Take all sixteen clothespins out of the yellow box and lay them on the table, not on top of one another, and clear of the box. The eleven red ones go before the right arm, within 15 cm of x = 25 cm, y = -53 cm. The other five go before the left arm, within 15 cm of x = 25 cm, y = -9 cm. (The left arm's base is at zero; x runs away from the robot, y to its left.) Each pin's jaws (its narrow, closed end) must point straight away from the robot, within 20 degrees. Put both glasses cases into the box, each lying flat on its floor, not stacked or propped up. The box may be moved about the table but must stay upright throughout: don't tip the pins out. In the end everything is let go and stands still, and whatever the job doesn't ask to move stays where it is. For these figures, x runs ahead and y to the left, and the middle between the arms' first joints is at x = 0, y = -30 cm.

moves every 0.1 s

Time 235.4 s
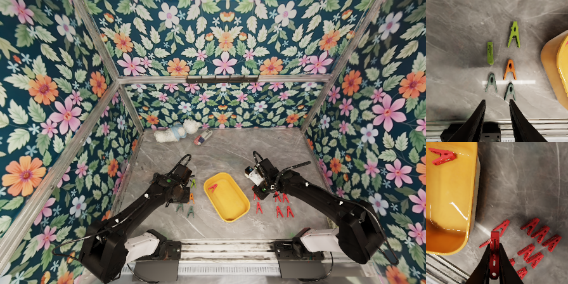C550 R552704339483596522578500562012 L460702329501598520600500498037

R524511512503530505500
R524510513504530505500
R524510513505531505500
R524510513505531505500
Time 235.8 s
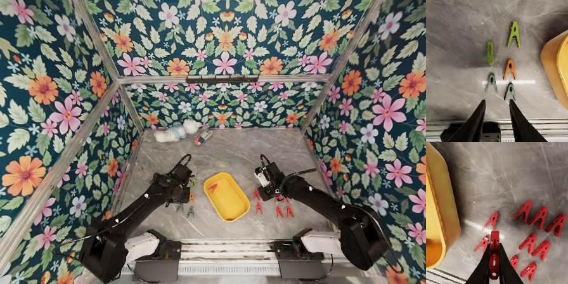C550 R560709339487596526593502538012 L460702329501598520600500498037

R524510514506531505500
R523514514504528503500
R520516514502525502500
R515513514501520501500
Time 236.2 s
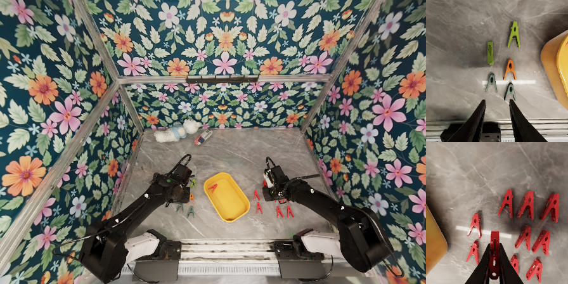C550 R567714339493596528599504513012 L460702329501598520600500498037

R509515512499513499500
R505515510498508498500
R503515509497506498500
R503512509498505498500
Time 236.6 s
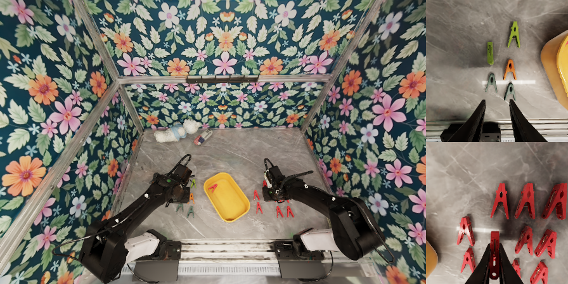C550 R569720339497597523600502506012 L460702329501598520600500498037

R502506511500504499500
R501504512500503499500
R501504513500503499500
R501506513499503498500
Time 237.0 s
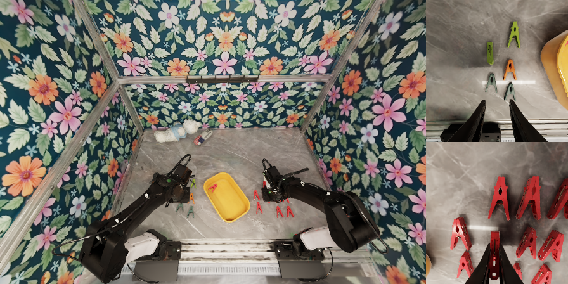C550 R569723338498598518600501506012 L460702329501598520600500498037

R501505513500503498500
R501502512501503499500
R501499512502503500500
R500498513503502500517
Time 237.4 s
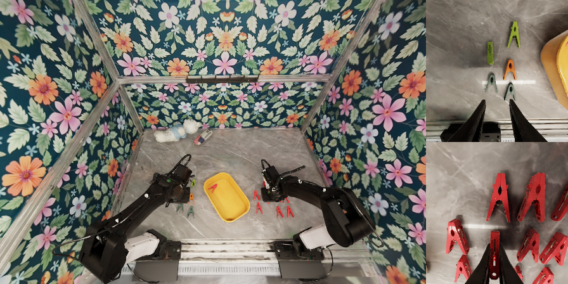C550 R569724338499599516600500505014 L460702329501598520600500498037

R501498513503502500517
R500498512503502500511
R501498510503502500500
R501499506
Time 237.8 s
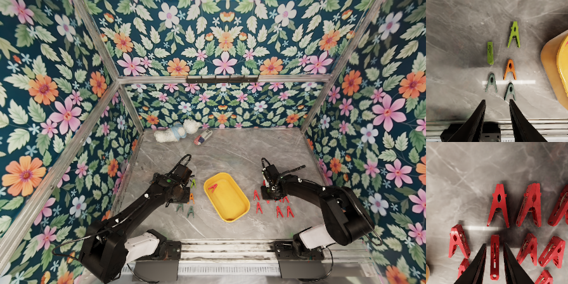C550 R569724341499598518600500504028 L460702329501598520600500498037

R501500503
hold
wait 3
R500493500503500501500
R500487500505500502500
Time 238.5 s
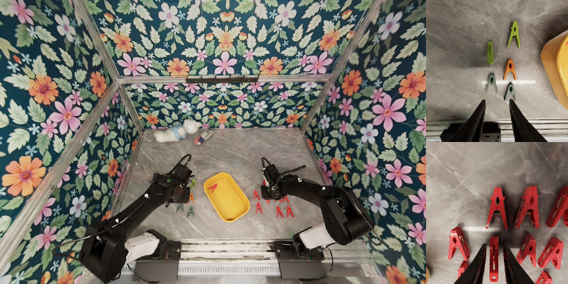C550 R569723342499598520600500503028 L460702329501598520600500498037

R499479500509500504500
R500474499512500505500
R492473497510503505500
R484474497507507505500
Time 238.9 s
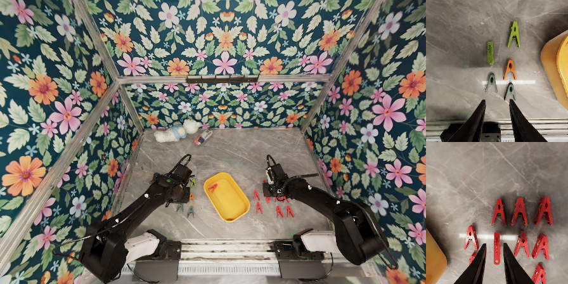C550 R568714344495594533600505501028 L460702329501598520600500498037

R473479498501511504500
R465480501498514505500
R464481504497518505500
R467486501495520504500
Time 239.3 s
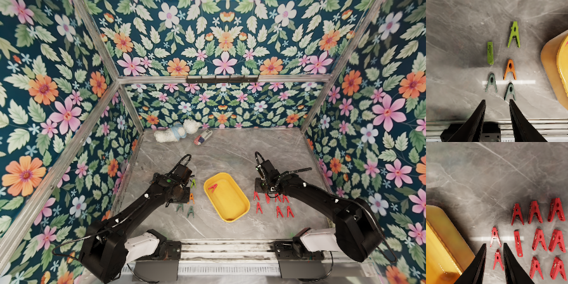C550 R556707346493594535599511491028 L460702329501598520600500498037

R469488498495520503500
R469488498495520503500
R467491499495520504500
R465495500495520504500
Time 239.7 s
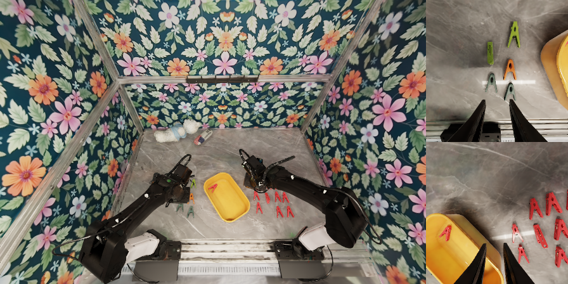C550 R543702349494594533595515473028 L460702329501598520600500498037

R463500500495520504500
R462502500496521504500
R476502498497516502500
R477501499498515502500
